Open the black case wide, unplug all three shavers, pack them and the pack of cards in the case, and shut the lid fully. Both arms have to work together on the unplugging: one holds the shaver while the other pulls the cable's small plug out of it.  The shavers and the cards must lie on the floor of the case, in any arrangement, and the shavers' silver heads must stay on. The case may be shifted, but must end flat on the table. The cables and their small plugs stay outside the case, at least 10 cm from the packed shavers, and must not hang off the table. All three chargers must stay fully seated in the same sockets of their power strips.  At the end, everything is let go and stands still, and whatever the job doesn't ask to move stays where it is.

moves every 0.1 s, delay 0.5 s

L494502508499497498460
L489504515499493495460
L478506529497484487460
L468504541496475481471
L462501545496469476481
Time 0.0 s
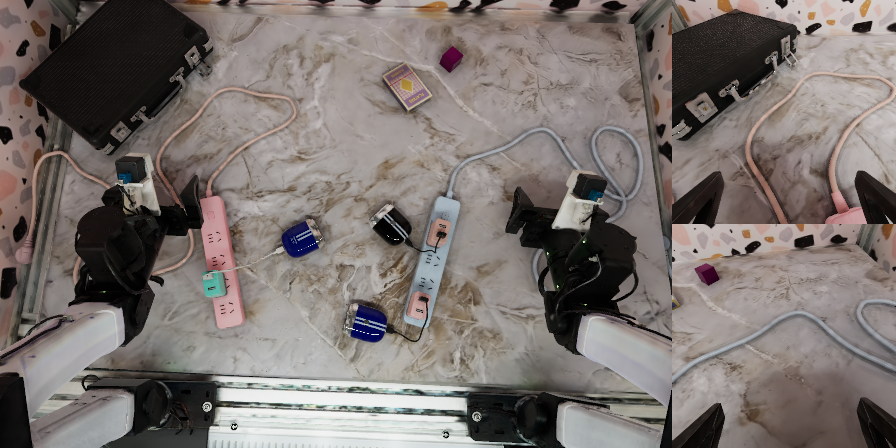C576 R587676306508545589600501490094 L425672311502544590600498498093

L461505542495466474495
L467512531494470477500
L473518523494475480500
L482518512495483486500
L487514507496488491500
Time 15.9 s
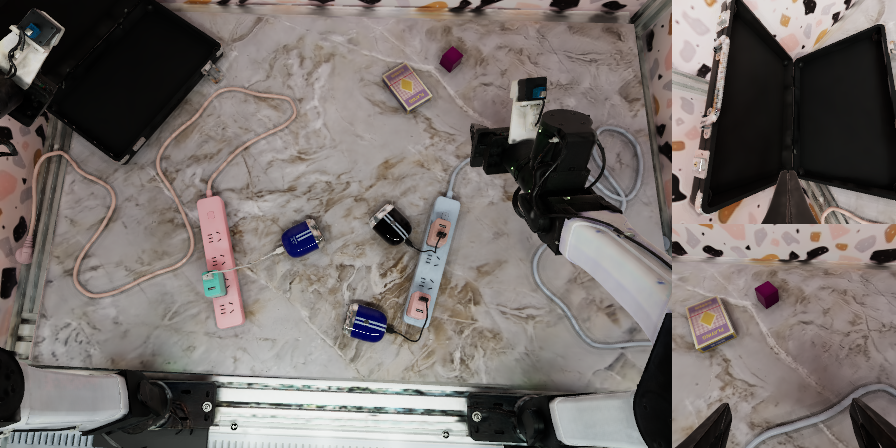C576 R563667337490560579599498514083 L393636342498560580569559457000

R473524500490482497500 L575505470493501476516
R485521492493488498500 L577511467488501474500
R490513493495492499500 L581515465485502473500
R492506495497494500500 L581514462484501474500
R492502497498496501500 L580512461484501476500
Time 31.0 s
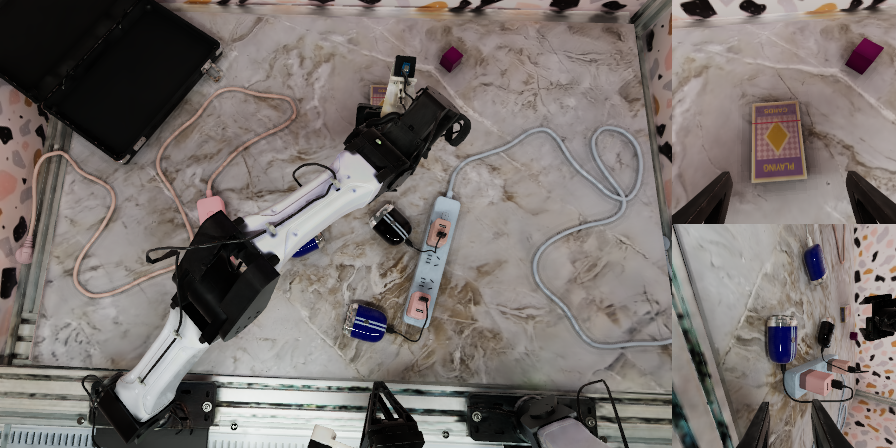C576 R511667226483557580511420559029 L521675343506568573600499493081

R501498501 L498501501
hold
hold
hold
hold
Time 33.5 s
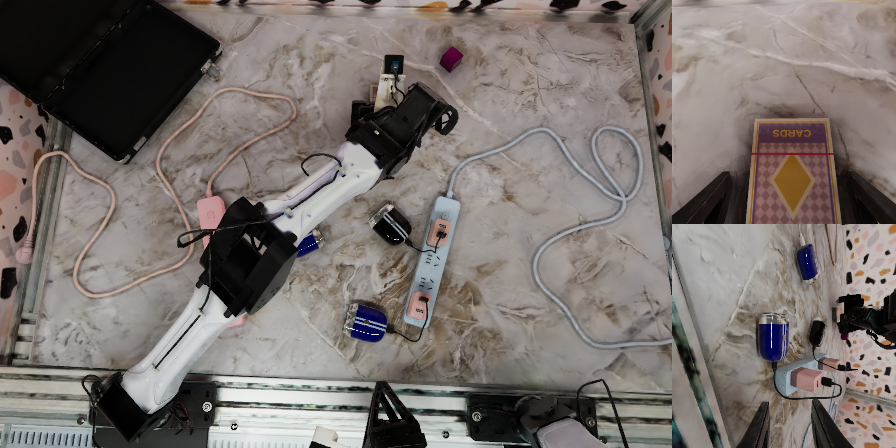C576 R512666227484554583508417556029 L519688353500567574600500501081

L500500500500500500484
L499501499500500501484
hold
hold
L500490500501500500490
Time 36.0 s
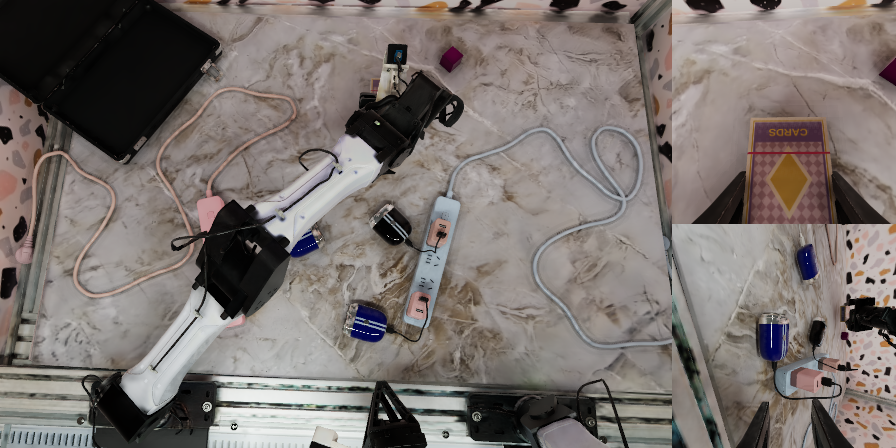C576 R512666227484554583508417556029 L519680352500568573600500499056

L500507500
L500507500
L500507500
L499507499
L500507499
L499507499
L499507499
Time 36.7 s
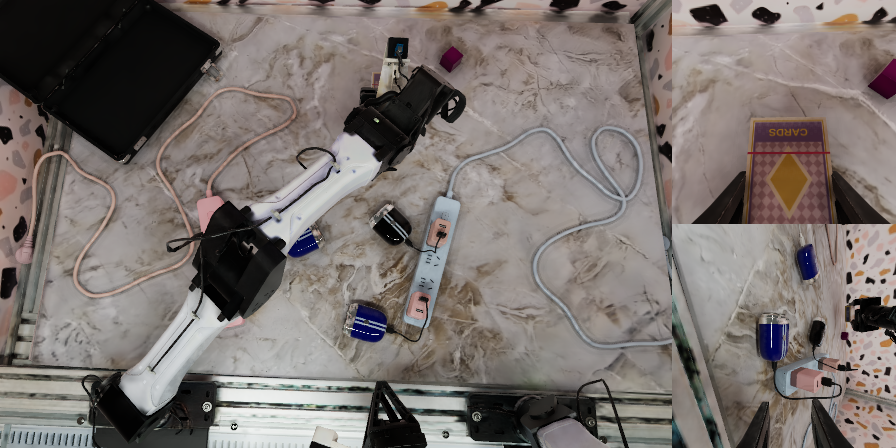C576 R512666227484554583508417556029 L519677353501567574600499499056

L499507499
L499507499
L499507499
L500506499
L500505499
L500504500
L500503500
L500503500
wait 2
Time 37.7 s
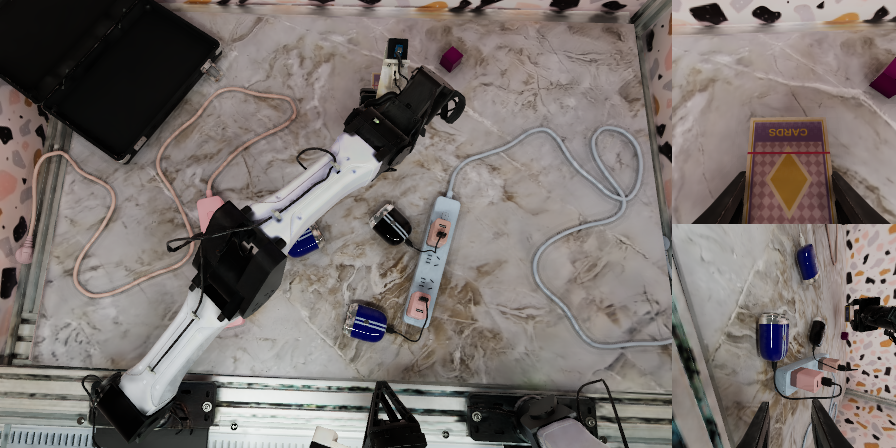C576 R512666227484554583508417556029 L519678353501567574600499499056

L500497500
L500497500
L497481501502500498490
L493464501504500497490
L477460502504500497490
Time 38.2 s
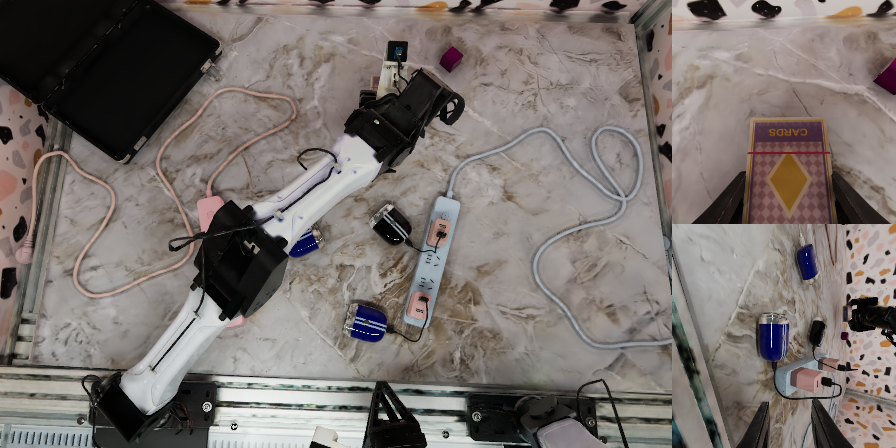C576 R512666227484554583508417556029 L519679353501568573600500499056

L462452504504500496490
L443444509506500495490
L431442514508500494490
L424449514508501494490
L424457513508503495490
L427464511507504495490
L429467509505506496490
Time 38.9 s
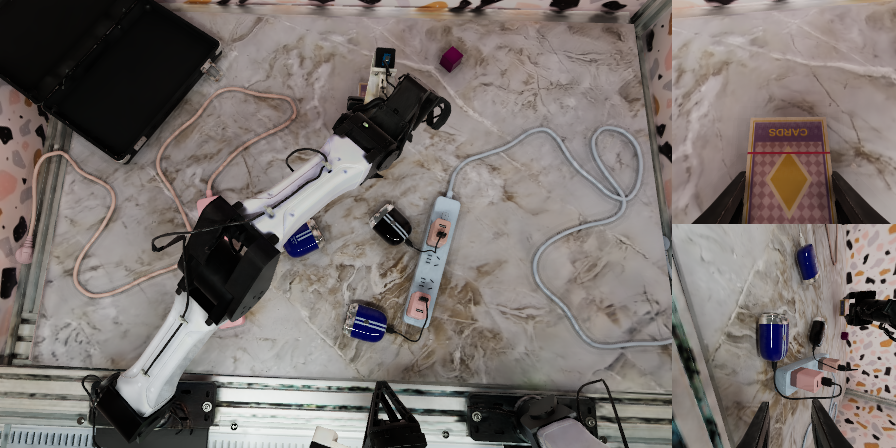C576 R512666227484554583508417556029 L511680350498571571600504500056

L430467508504507496490
L430467508502507496490
L429468507502508496490
L429471505502509496490
L429485502500510497490
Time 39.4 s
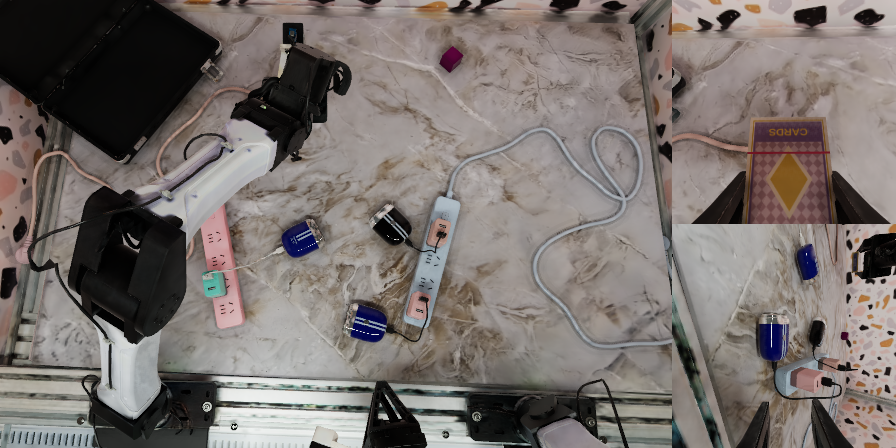C576 R512666227484554583508417556029 L475673355494570571600503505056

L430496501500511497490
L431497501503512497490
L432497502506512498490
L433498505509512499490
L434501509512512501490
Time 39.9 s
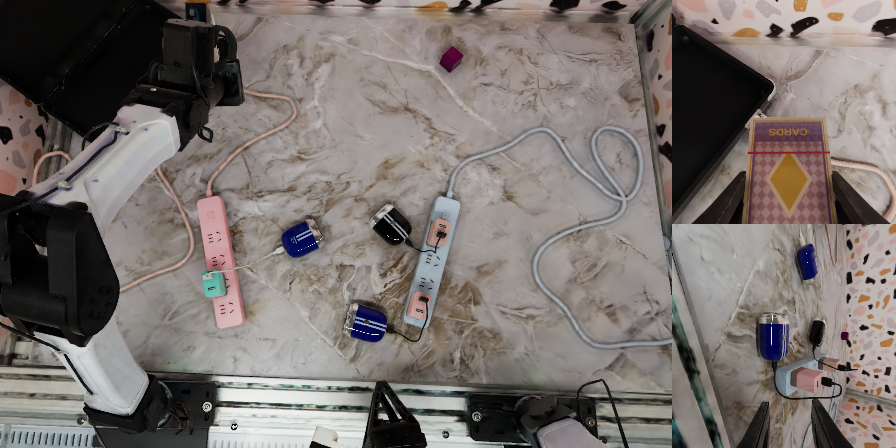C576 R512666227484554583508417556029 L440669359496573569600501506056

L443511511510512500490
L452517513508511500490
L474517516507511500490
L490511519508510500490
L503506519509509500490
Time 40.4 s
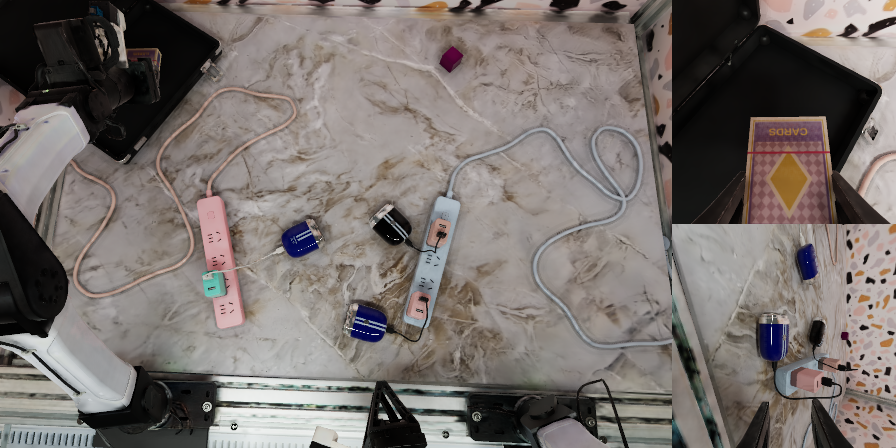C576 R512666227484554582508417556029 L405671360498572570600499504056

L508505520509508499490
L507500517508506499490
L507496515507505499490
L507495511505505499490
L508494509504505499490
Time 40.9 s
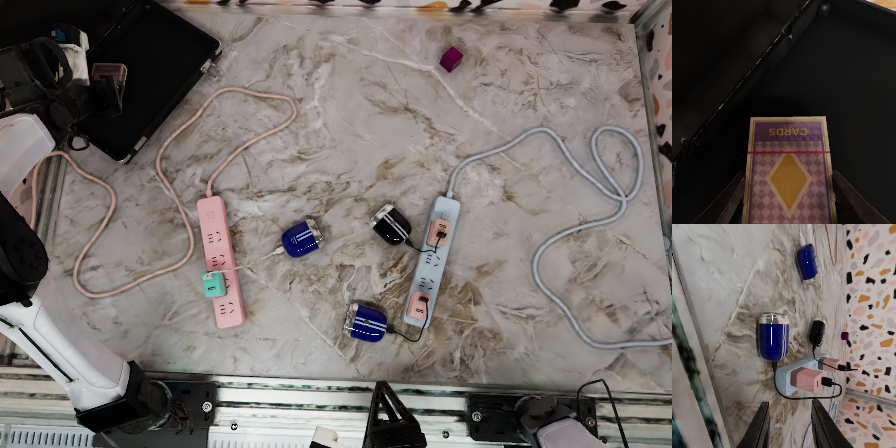C576 R512666227484554582508417556029 L386684362500571570600500500056

L508495507503505499490
L508495506503505499490
L508495506503505499490
L508495506503505499490
L507495506503504498490
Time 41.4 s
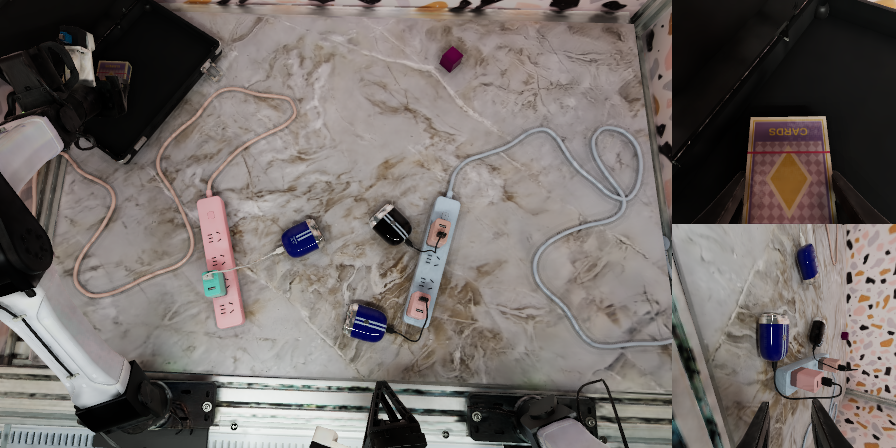C576 R512666227484554582508417556029 L386687365501568573600500498056

L506495505503503499490
L504495503
L501495502
L499497501
L498497500
L498498500
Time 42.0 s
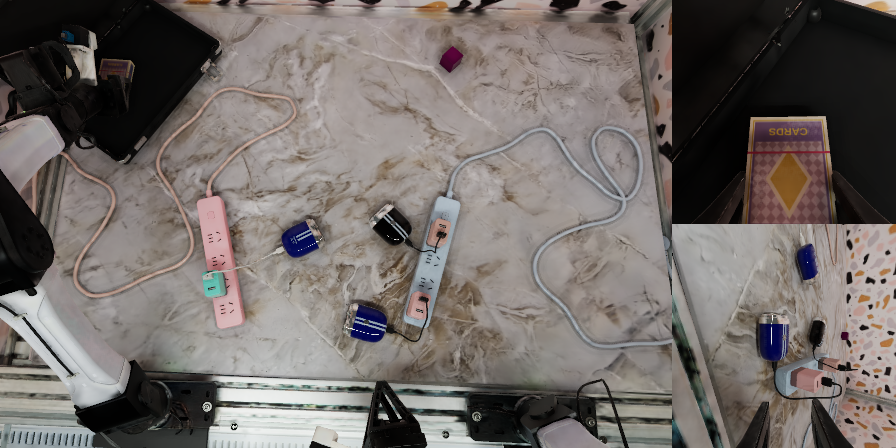C576 R512666227484554582508417556029 L388687366504567574600499495056

L498498500
L498499499
L498499499
hold
hold
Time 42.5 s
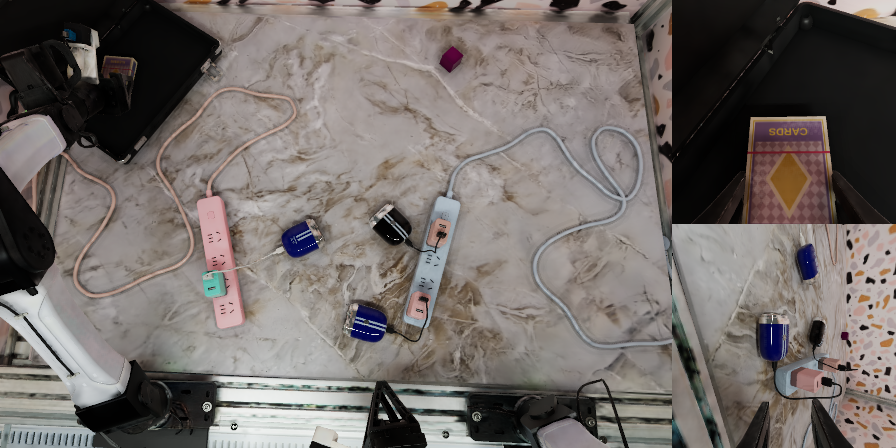C576 R512666227484554582508417556029 L389686366506566575600499494056

L500499500500500500514
L500499500500500500513
L500499499500500500510
hold
L501501498
L501501498
L501501498
L500501498
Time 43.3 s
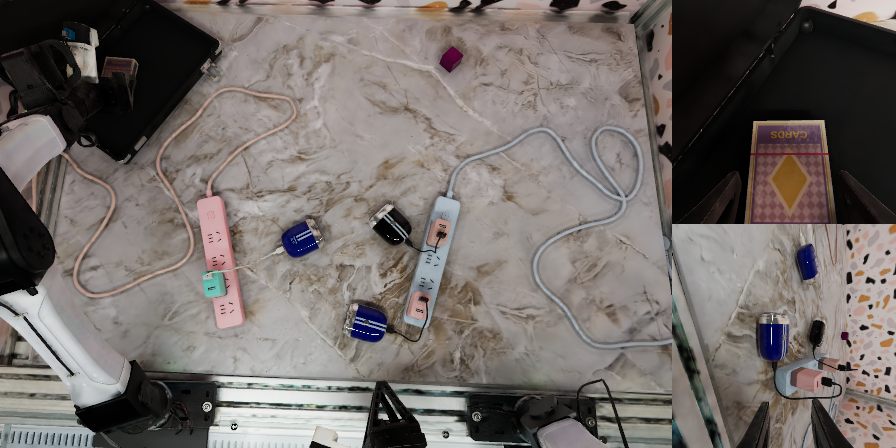C576 R512666227484554582508417556029 L389686367505565576600499494068

L500481499500500500500
L500462499502500501500
L502450498
L502440498504500501500
L511448491503505502500
L521464483500511502500
L543482467496519502500
L561496453493526502500
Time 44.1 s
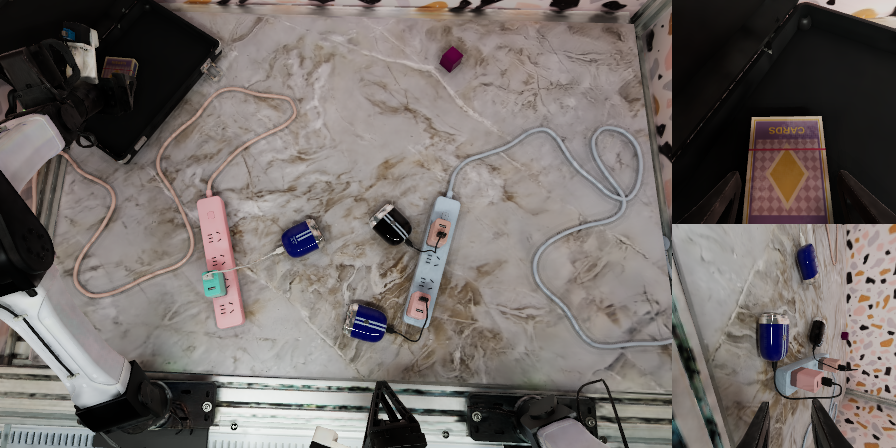C576 R512666227484554582508417556029 L389684366506566575600499493068

L574502444492530502509
L577499443493531503509
L575497443495531503505
L573498442495530503500
L572501441495530503500
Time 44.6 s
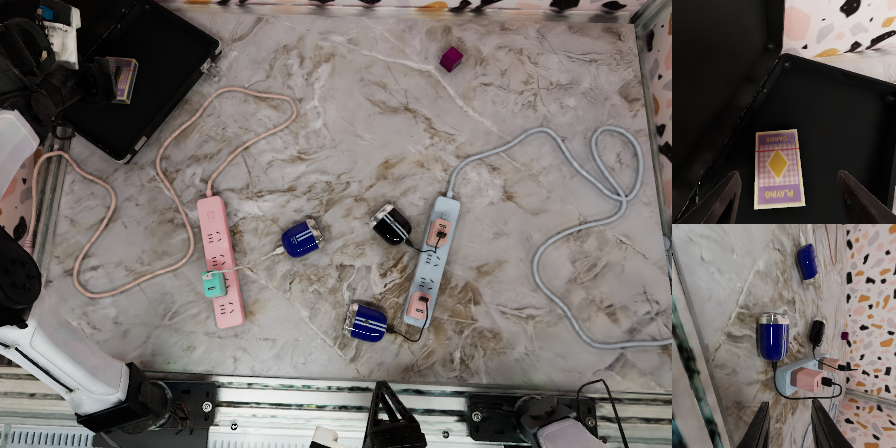C576 R512666227484554582508417556029 L394667361511563576599502484068

L571503439495529503500
L571504438495529503500
L569504436495528503500
L568504436495528503500
L566506435494528502500
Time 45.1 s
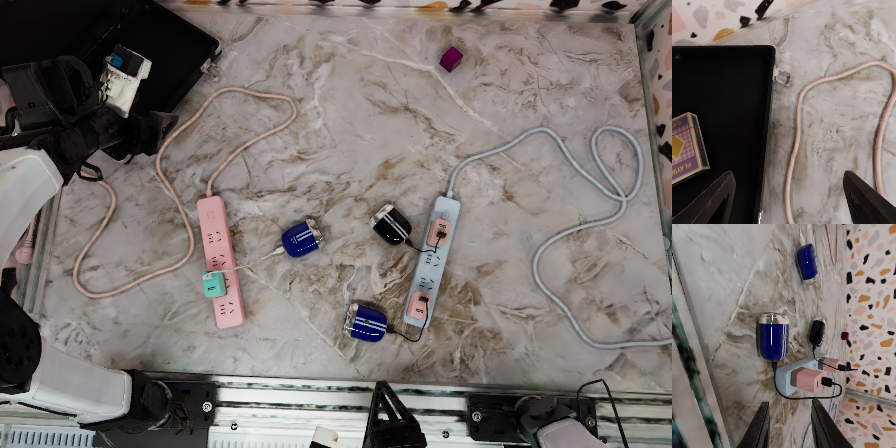C576 R512666227484554582508417556029 L422666338535570563586504449077

L565506435494527503500
L563507434494527503500
L562508433494526503500
L559508434494526504500
L557510434494525505500
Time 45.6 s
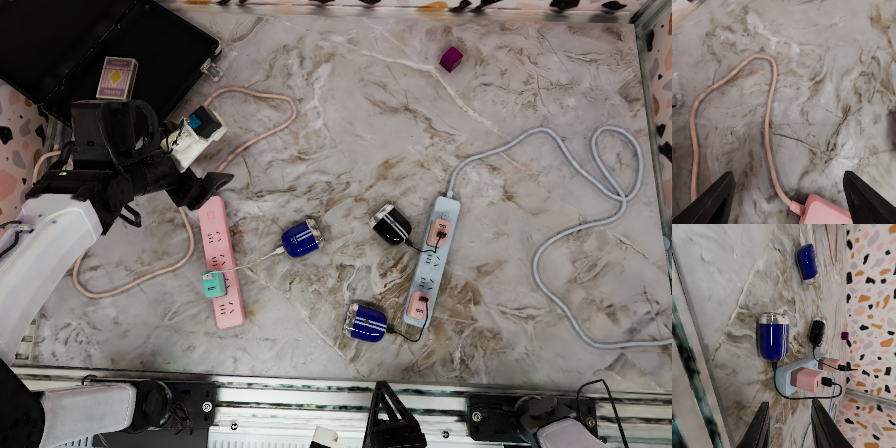C576 R512666227484554582508417556029 L450666315551574545561506421077

L554513435494524506500
L552514435494524507500
L550514436495523507500
L546515442495522507500
L543516449495520508500
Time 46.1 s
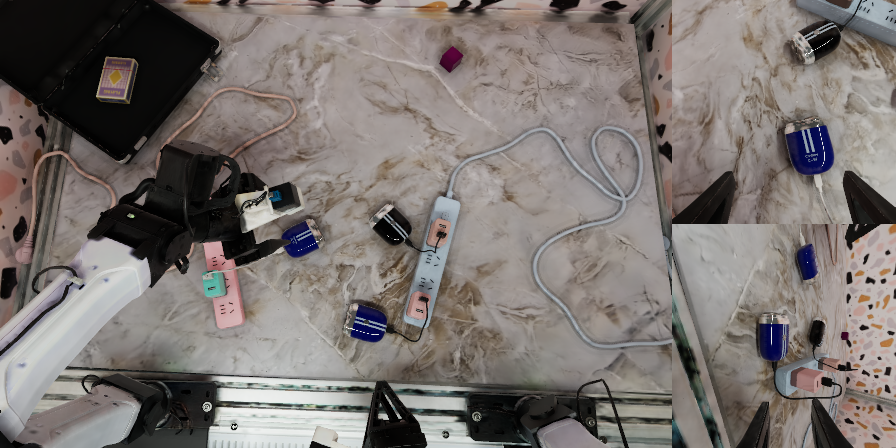C576 R512666227484554582508417556029 L478666290562576520525505403077

L535515464497513507500
L526514473498508506500
L514513485498502505500
L509511494499499503500
L505508501499497502500
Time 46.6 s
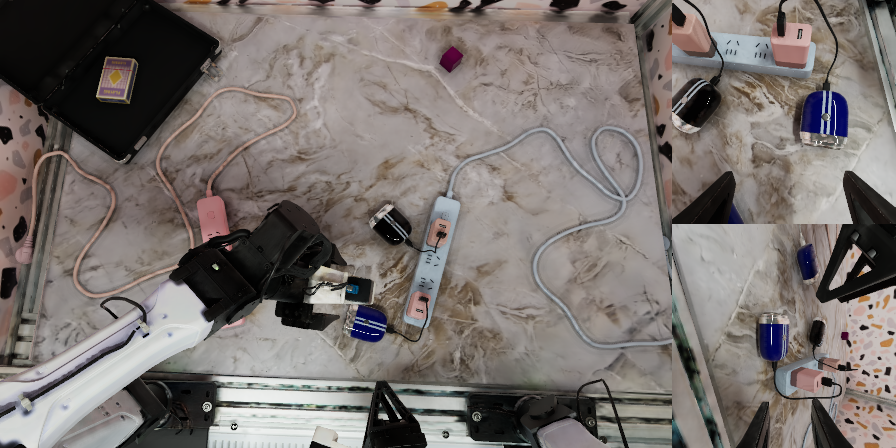C576 R512666227484554582508417556029 L501669262560580494486503401077

L504505503499497502500
L501506502499497502500
L501506501499498503500
L501506501499498503500
L500506500498498503500
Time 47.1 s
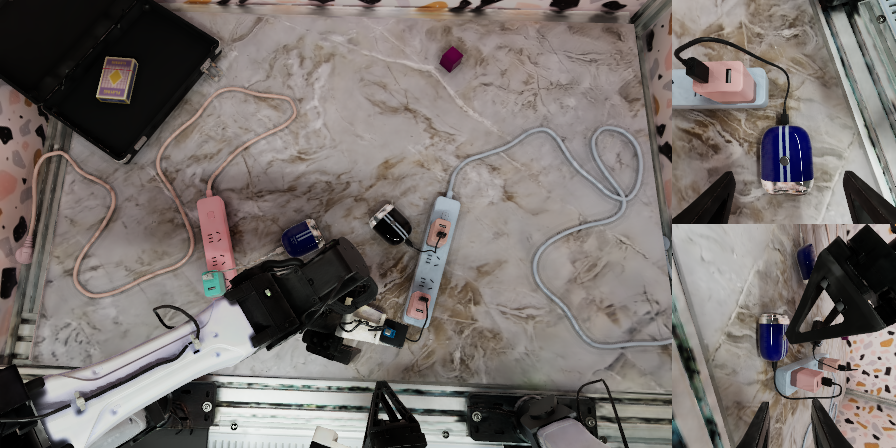C576 R512666227484554582508417556029 L509673252555582485473501404077

L500504501498498502500
hold
hold
hold
L498501499
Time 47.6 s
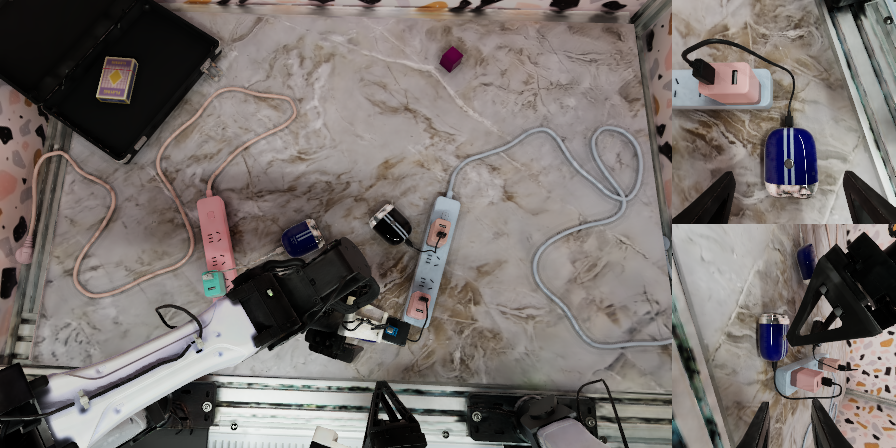C576 R512666227484554582508417556029 L510674252555582486474501403077

L498502499
L498502499
L499501499
L499501499
hold
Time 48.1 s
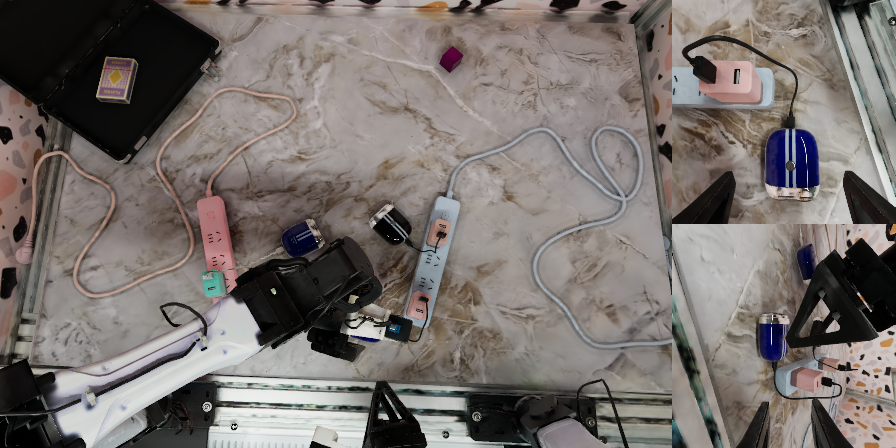C576 R512666227484554582508417556029 L510674253555583486476500403077

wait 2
L503509498
L507518497
L511528496
L512534496
L511532497
L511527500502499498500
L510516502503499497500
L508509502503499497500
L504504502502499497500
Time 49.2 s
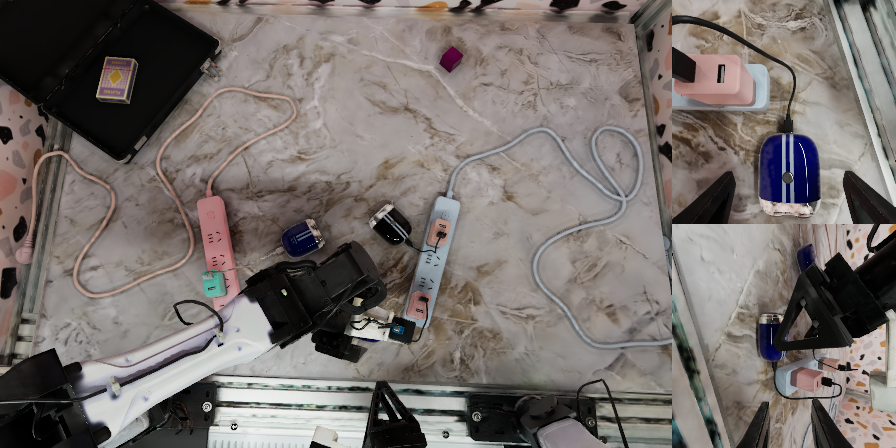C576 R512666227484554582508417556029 L511680251553583485475498403077

L502502501
L500503500
L499503499
L499504499
L498503499
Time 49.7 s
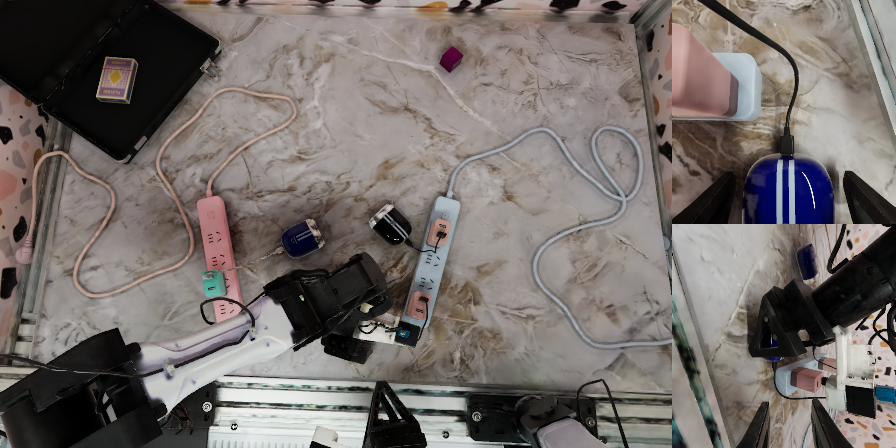C576 R512666227484554582508417556029 L514688250553583486475499403077

hold
hold
L500500500500500500463
L500500500500500500463
L500500500500500500480
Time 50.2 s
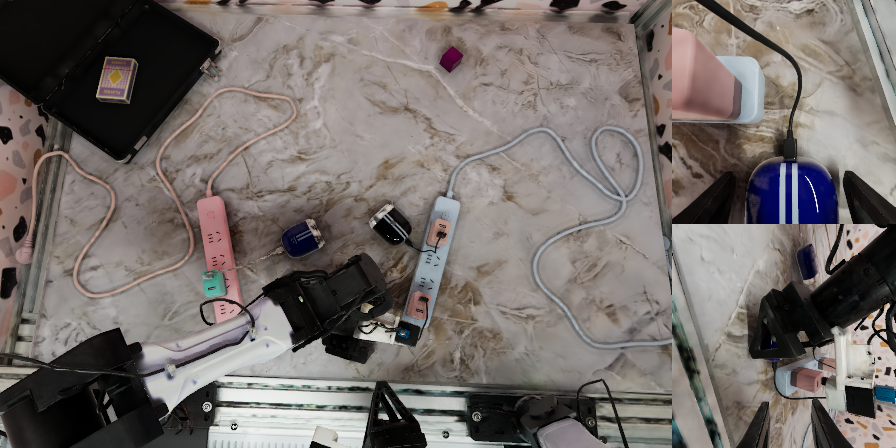C576 R512666227484554582508417556029 L515688251554583486476500403077

L500500500500500500484
L500500500500500500484
L500500500500500500484
hold
L500499500
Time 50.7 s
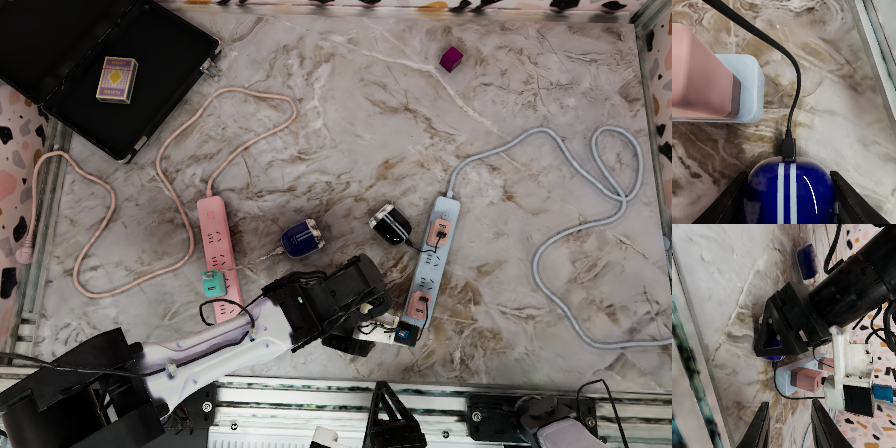C576 R512666227484554582508417556029 L515689251555583487476500403056

L494495499495503499490
L488491497489506498490
L482486493480512496490
L478480489474517495490
R499503504 L482476484470521494490
R499506508 L485473477468524493490
R497512515 L489473472470523493490
R495516522 L489474471473520494490
R493513518 L491476474479514495490
R491508511500498502500 L493478480484509496490
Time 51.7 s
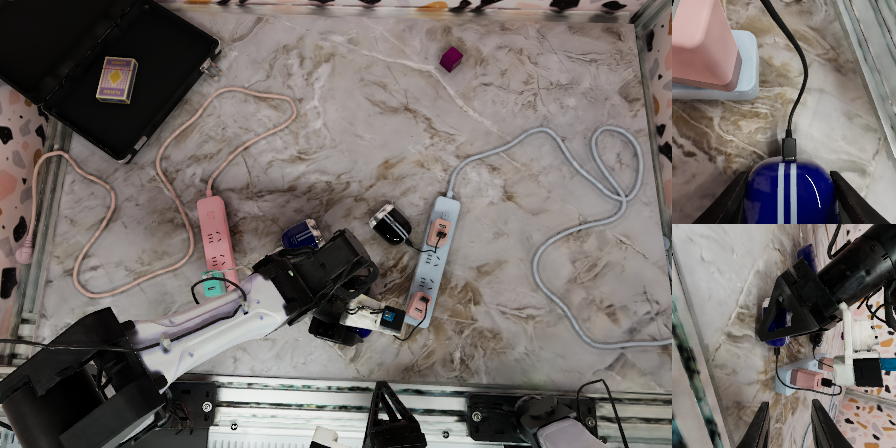C576 R512666227484554582508417556029 L509687252553579470470484406056

R489502503501497503500 L495480486488505496490
R491500501501497503500 L497483491491503497490
R494499500502498502500 L499485494492501497490
R495498501502498502500 L500487496493500497490
R496498501502499502500 L500487496493500498490
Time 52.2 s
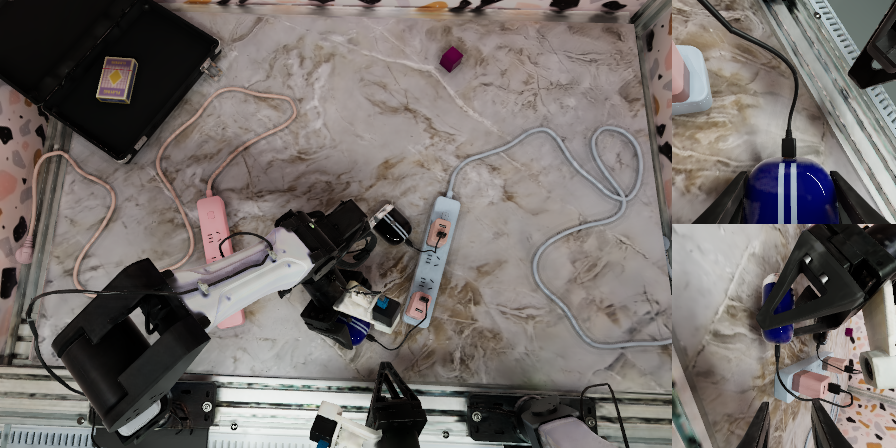C576 R514671233488556582507418557029 L506684247545566440451462422056

R496498501 L500489497494500498490
R497498501 L500492497496500499490
R498499501 L499496498
L499499499
hold
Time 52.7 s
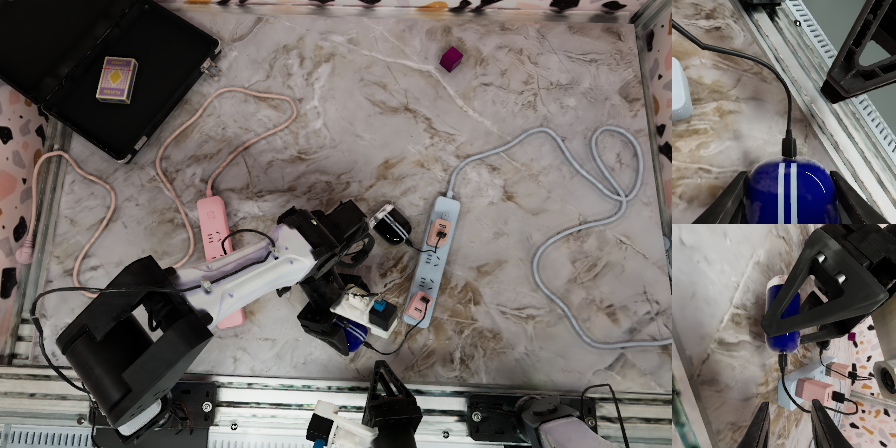C576 R512671233485556581508419558029 L505681245543562435447459425056

hold
hold
hold
R499504507
R497507514
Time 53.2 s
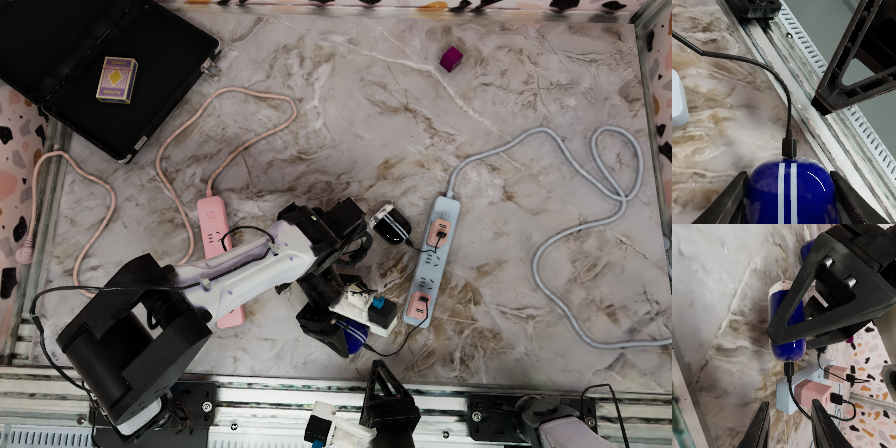C576 R511671234484555582509418556029 L505679245544559432447456427056

R495510519
R492510519
R490507512500498502500
R490504507500497502500
R490501502500498503500
R493499501
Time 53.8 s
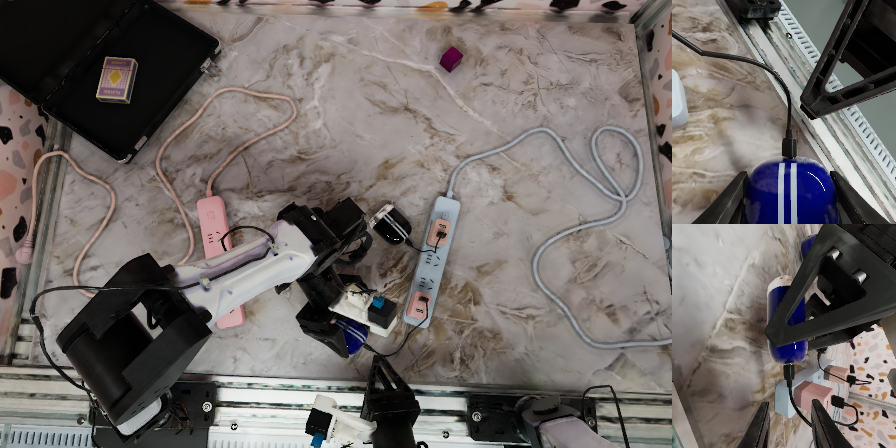C576 R512673236485554583508417556029 L505679245544559432447456427056

R495498501
R496499501
R497499501
R498499500
R498499500
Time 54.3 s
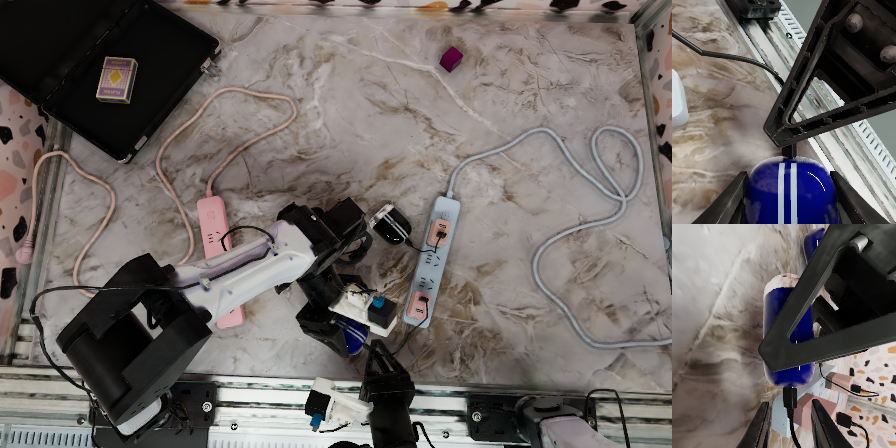C576 R511676241485554583506417555029 L505679245544559432447456427056

hold
R499499500499500501472
R499499500499500501472
R499499500499500500489
R499499499500500501494
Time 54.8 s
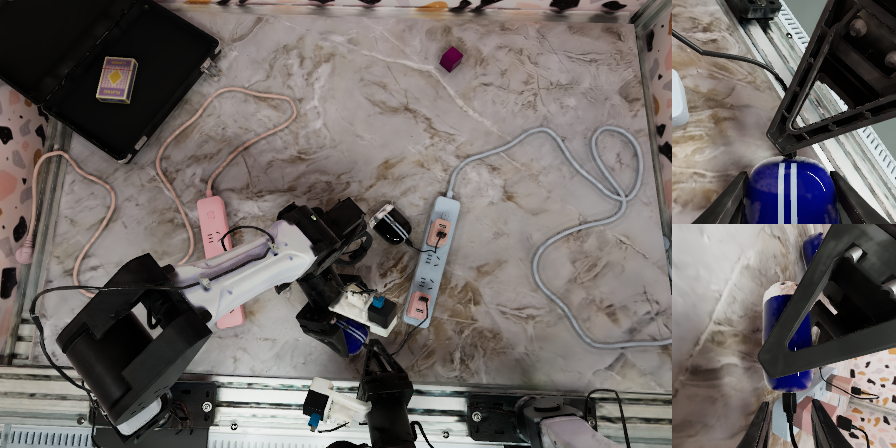C576 R510676241484554583507417555029 L505679245544559432447456427056

R499499499500500501493
R499499499500500501493
hold
hold
hold
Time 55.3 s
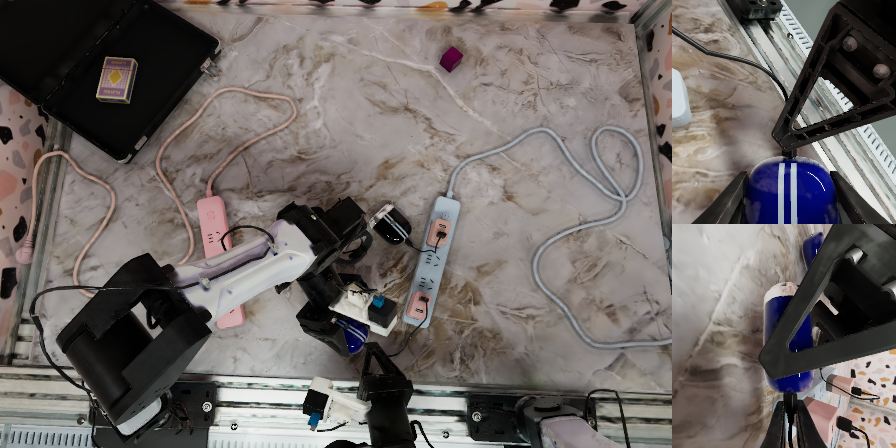C576 R510676241484554583507417556008 L506679245545559433447457427056

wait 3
R501498500 L496501501
R502498499 L493503503
R504497498 L489504505
R507497497 L485505507
R508497496 L482508509
R511498495 L478510511
R514500494501499496493 L475513513502500503490
R517501493500499495493 L473516515502499504490
R516501495500499495493 L476515512502500504490
R514503497500500496494 L484508500500502502490
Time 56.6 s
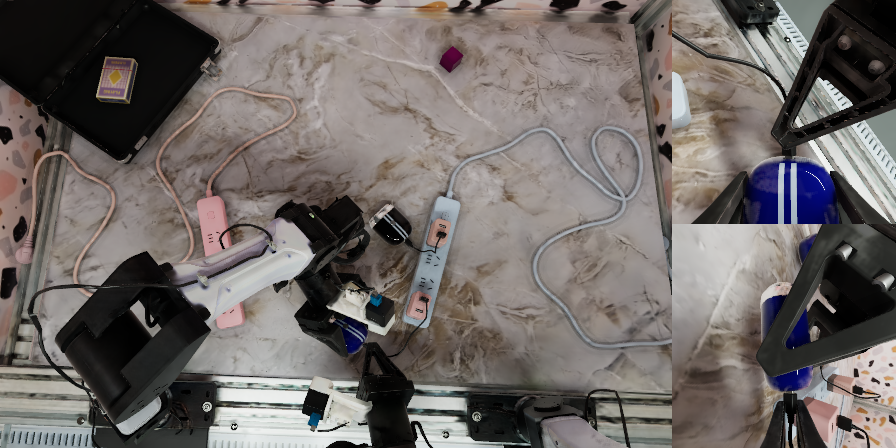C576 R510674241483554582511418556008 L505678245546557431446457428056

R512506498501500495493 L490502494498503501490
R510507499501499495493 L493500492497503501490
R509506500501499495493 L494499492497502501490
R508506500501499495494 L495499493497501501490
R506505500500499495493 L496498493497501501490
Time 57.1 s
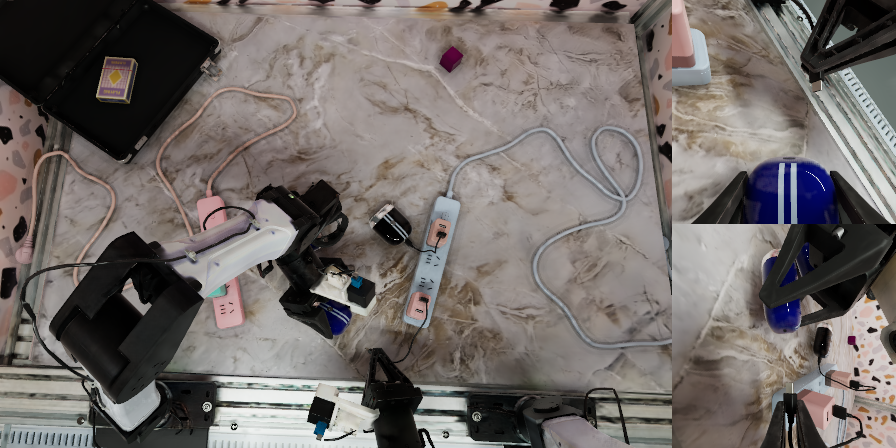C576 R512672239482554582512418556008 L499682252547560435449458425056

R506505500500499495493 L496498493496501501490
R506505500500499496494 L496498493497501500490
R505504499500499496493 L497499495
R503503499 L499499497
R501502499 L500498499
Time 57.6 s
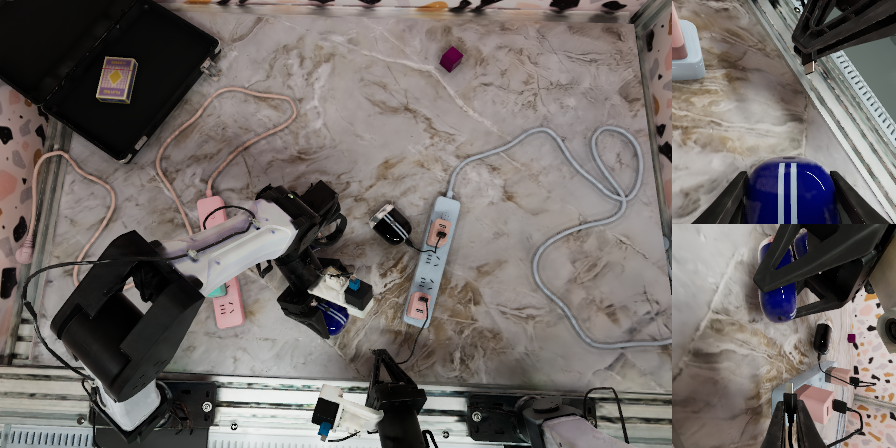C576 R513673239483554582512418556008 L498682252545561435447459426056

hold
R500502499
hold
R500502499
hold
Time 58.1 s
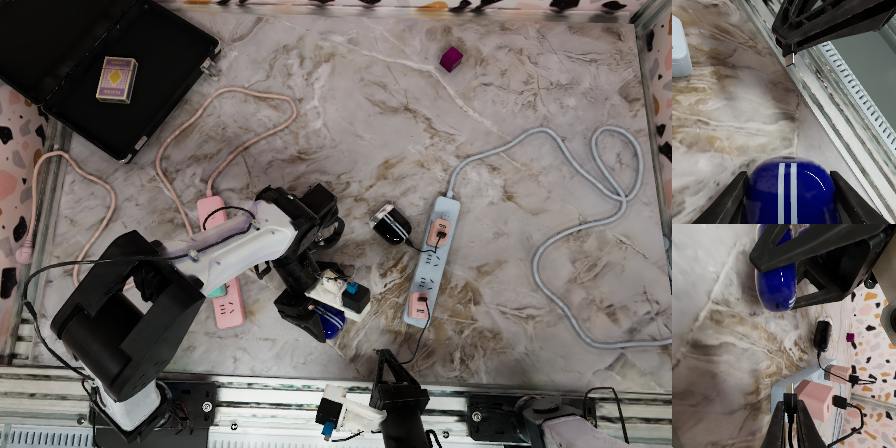C576 R515673239484554583509417556008 L496682250543560433447457427056

hold
hold
hold
hold
hold
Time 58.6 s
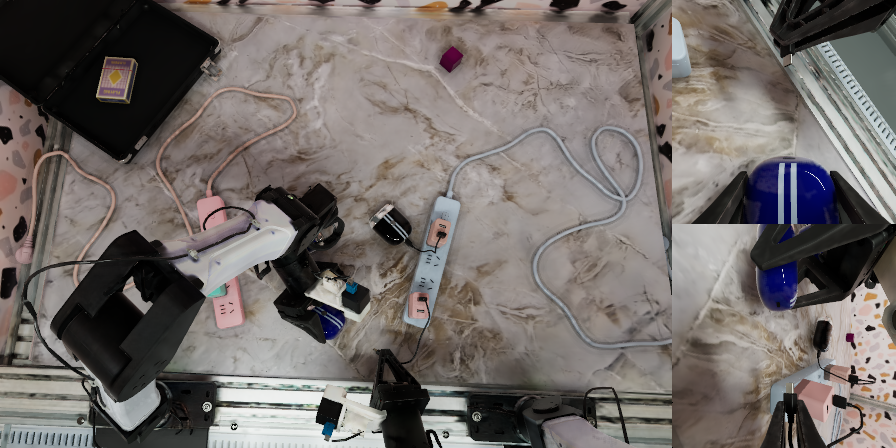C576 R515673239484554583508417556008 L496682250544560433446457427056

hold
L494494505503499502490
L487488510506498504490
R497507504 L471478527514494509490
R495515508 L457469541521492514490
R494522512 L449468557526487518490
R495526514 L447472567527483521490
R494519510 L449482573525479522490
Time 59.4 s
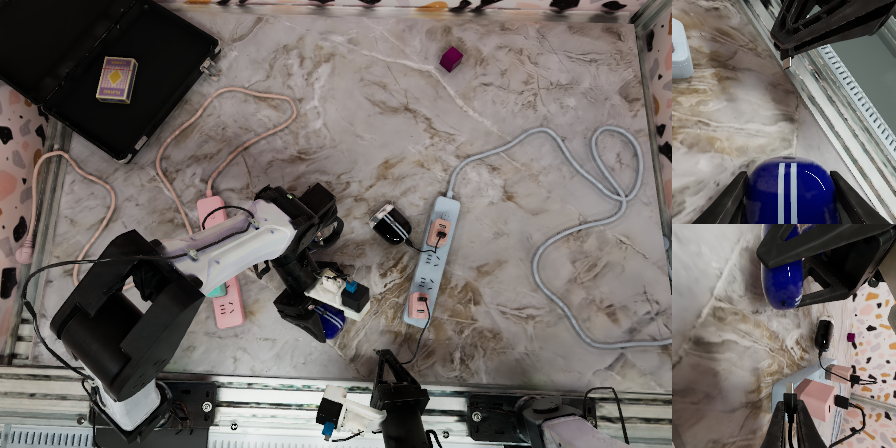C576 R515674239484555582508418556008 L496682251545559433447457427056

R493511506500500504494 L449489576523476521490
R493504503500500504522 L451491579522473519490
R496502503500501503522 L452490583523471517490
R499501503500501502517 L454490588524470515490
R501500503 L455490592524468513490
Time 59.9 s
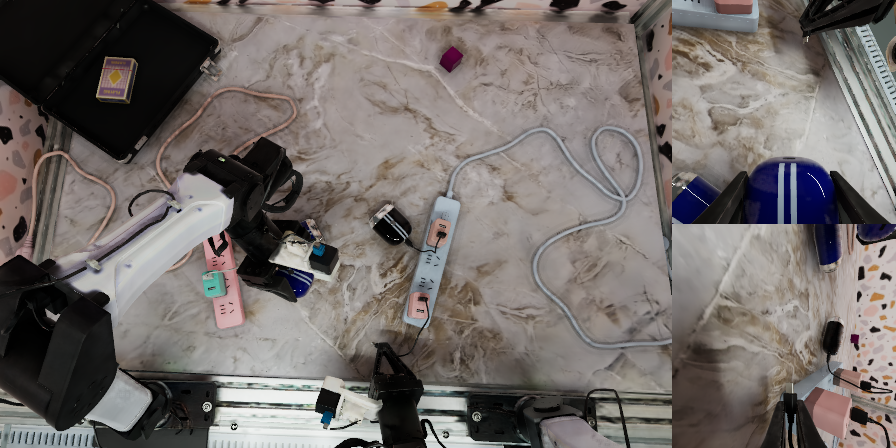C576 R515680241486555582505417556008 L482671270546578457466471411056

R503492494 L454493594522467511490
R505484486 L453496595521465510490
R507478480499502502500 L451496595521464508490
R506473476499502504500 L450493595522464507490
R506474484494507510500 L449490596523463505490
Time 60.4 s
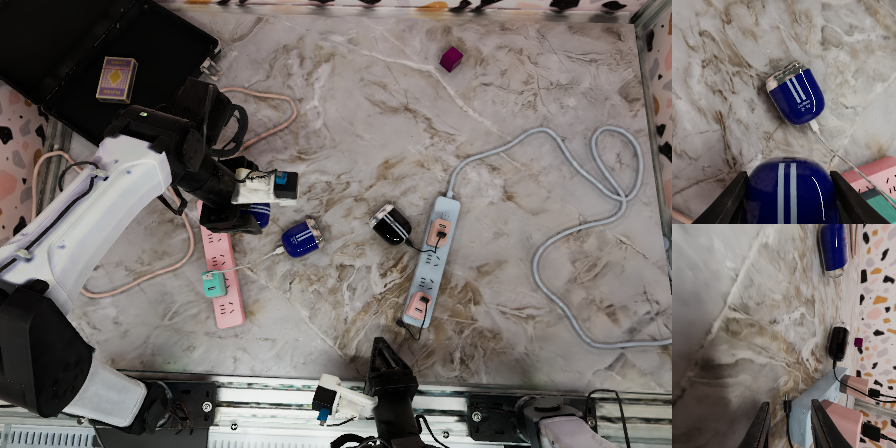C576 R513682242484555582506418556028 L465668297540591490502488401056

R507478492489512515500 L447488598524463503490
R505480501483518522500 L445487598524463502490
R501481504479521528500 L443486597524463500490
R495482508476523532500 L442486596524463499490
R491483508475523534500 L441485595524463497490
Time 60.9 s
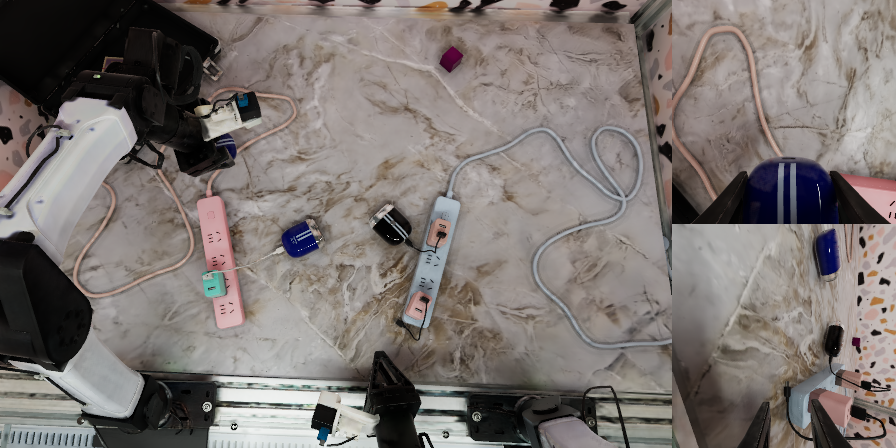C576 R513678235482555582507418557028 L448670327530593519542505409056

R488485510475524535500 L441487592525464495490
R485485510475523536500 L441488588525465493490
R483485511475523537500 L447494577523469491490
R481484512475522538500 L454497569522473489490
R480483513475522539500 L467501554519479490490
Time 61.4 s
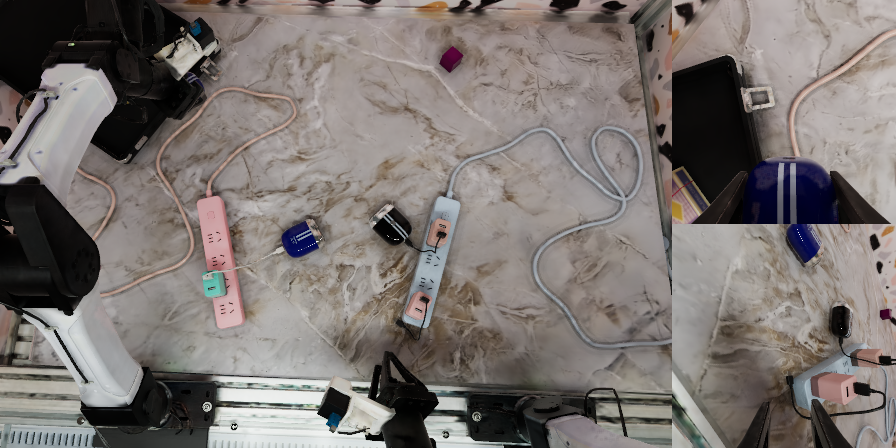C576 R514670237482565574542437566028 L430672357518588544575517436056

R480483514475522539500 L480502543518485491490
R478482515476521540500 L490500534516490495490
R476480516476520541500 L495496533516493498490
R475479517476520542500 L495491530515495501490
R473476518477519542500 L495494526512496502490
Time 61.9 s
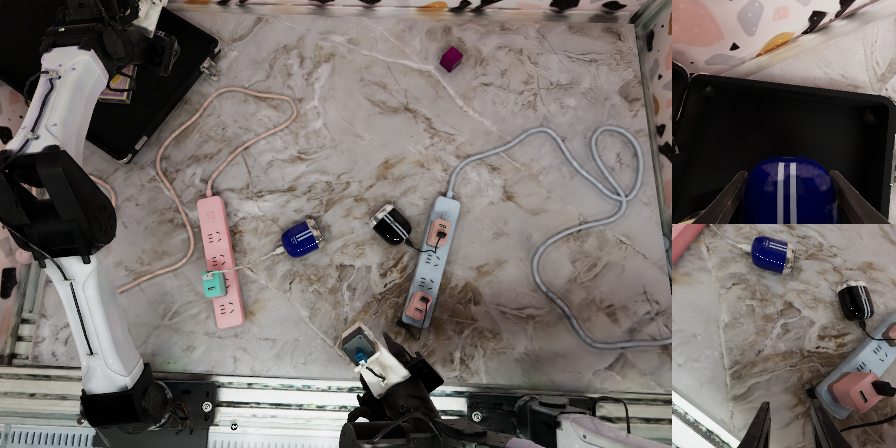C576 R512664245473574562580481557028 L412680382509579561594513468056

R472474518477519543500 L495495521510496502490
R471472519478519544500 L495495519509496502490
R471470521478519545500 L495495516508496502490
R470468523479518545500 L495496516508496503490
R471470522480517543500 L495496515508496503490
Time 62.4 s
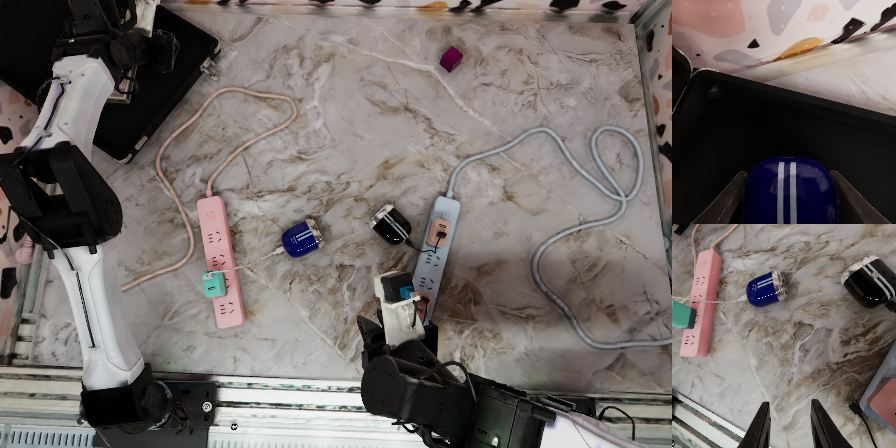C576 R509660255458574553591532527028 L410686387511574566597507476056

R471475521481516540500 L495496515508496503490
R475481515485513533500 L495496514507496503490
R479485512488511527500 L495496511505496503490
R484485507493507520500 L495497507503497502490
R488485506496504515500 L497497504
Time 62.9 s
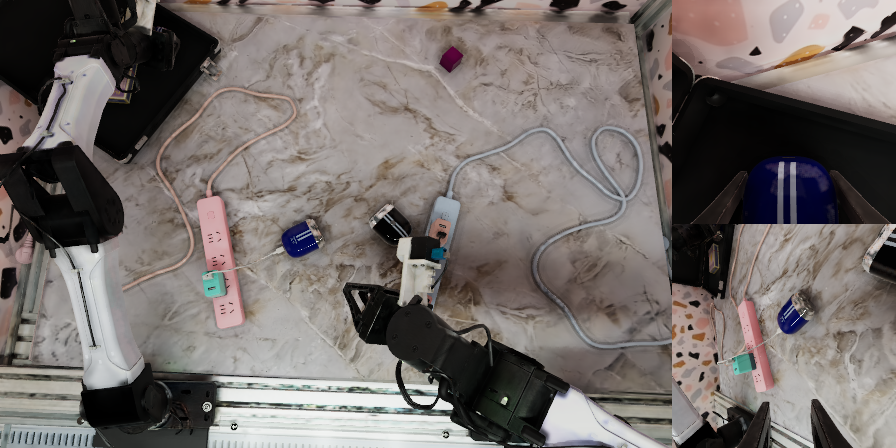C576 R504655265441563551568572490028 L410686389511573568597507477056

R492485504499502511500 L499497502
R494487503500501508500 L500498501
R495489502501500506500 L501498500
R495490502501500506500 L501498500
R496491501501500505500 L501498499
